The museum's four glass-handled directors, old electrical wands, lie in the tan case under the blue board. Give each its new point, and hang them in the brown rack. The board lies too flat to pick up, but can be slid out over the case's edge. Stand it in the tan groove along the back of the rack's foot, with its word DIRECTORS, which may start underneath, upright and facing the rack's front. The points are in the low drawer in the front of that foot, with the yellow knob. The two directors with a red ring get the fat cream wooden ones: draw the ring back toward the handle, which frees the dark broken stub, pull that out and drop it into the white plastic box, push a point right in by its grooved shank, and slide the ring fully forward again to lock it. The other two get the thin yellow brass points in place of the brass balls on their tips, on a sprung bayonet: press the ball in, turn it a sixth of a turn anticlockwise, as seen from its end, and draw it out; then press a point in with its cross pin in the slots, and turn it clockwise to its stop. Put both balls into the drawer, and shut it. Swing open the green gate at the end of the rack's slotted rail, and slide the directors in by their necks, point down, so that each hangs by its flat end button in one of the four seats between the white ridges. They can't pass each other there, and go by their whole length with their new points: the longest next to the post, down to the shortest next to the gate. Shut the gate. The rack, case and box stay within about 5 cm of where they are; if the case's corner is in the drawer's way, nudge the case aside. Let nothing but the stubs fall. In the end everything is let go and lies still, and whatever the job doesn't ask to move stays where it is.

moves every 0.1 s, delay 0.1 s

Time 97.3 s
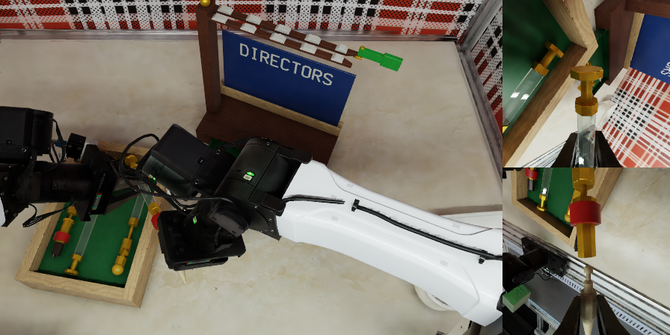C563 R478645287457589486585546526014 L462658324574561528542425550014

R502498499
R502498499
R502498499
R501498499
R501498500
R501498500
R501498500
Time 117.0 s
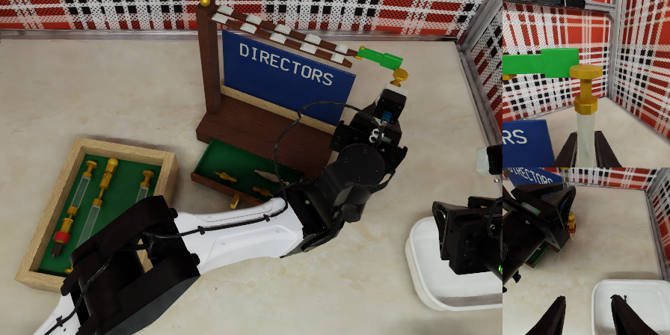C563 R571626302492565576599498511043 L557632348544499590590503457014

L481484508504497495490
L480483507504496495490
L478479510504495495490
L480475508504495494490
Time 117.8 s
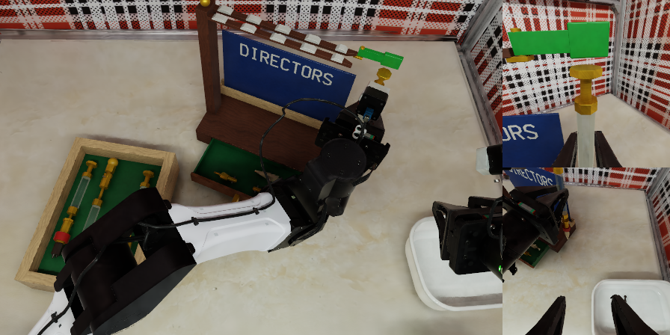C563 R571626302492565576599498511043 L553634351544499590590504456014

L487479503504495495490
L486480505503495495490
L485484506503496496490
L487492506501497498490
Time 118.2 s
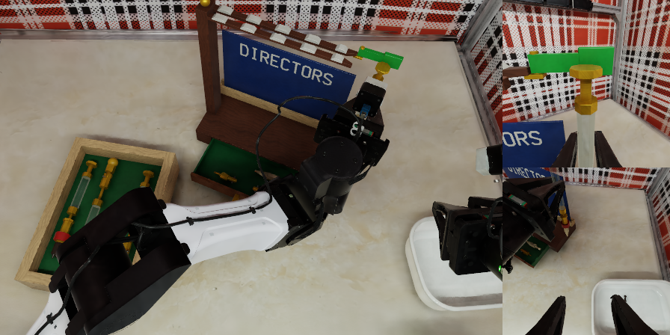C563 R571626302492565576599498511043 L551629351543495590590501457014

L489500506
L492504506
L495505503
L497504502
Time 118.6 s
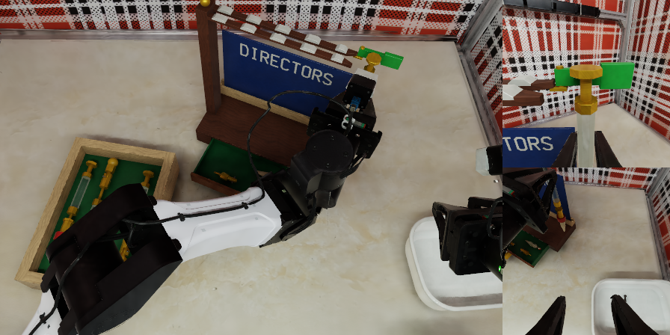C563 R571626302493565576599498511043 L548628353542494591591500458014

L498502501
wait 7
L496496501
L493492502500499501490
L491492503
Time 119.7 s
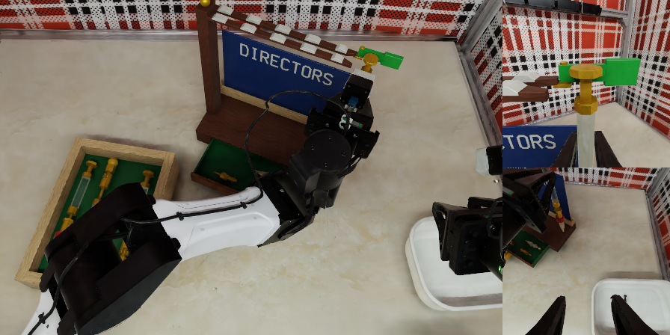C563 R571626302492565576599498511043 L547628353541495591591501459014

L491495504
L495501503
L496508503499500503490
L497511502498501503490
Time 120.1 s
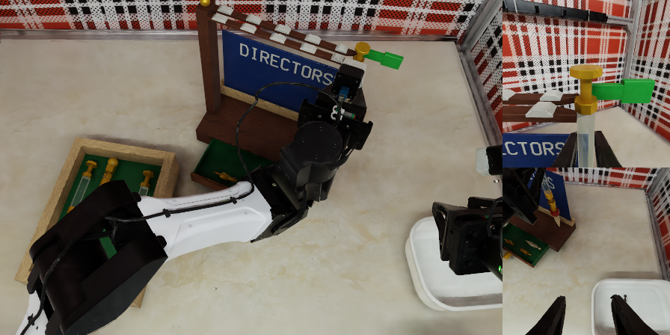C563 R571626302492565576599498511043 L544625355539493592592500461014

L498510502499501503490
L498505502
L497502502
L498501501
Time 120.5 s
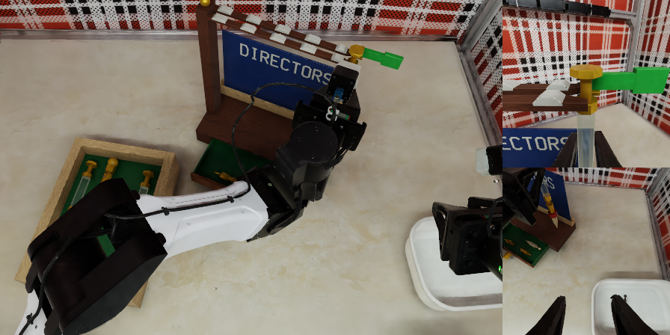C563 R571626302492565576599498511043 L542627356539495592592501461014

L501500500
L503500499
L504500498
L504501498
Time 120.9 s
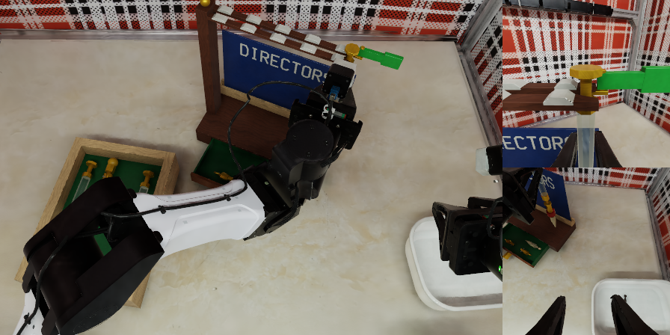C563 R571626302492565575599498511043 L541627356538495592592501462014

L504501498
L503500498
L503501498
L502501499
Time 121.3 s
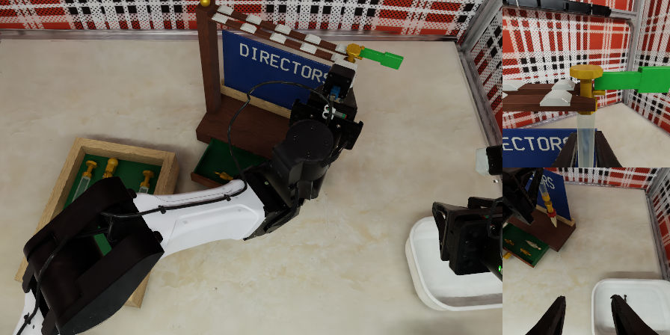C563 R571626302492565575599498511043 L541627356540495592592501460014

hold
hold
L497502502
L493503505
L487503508
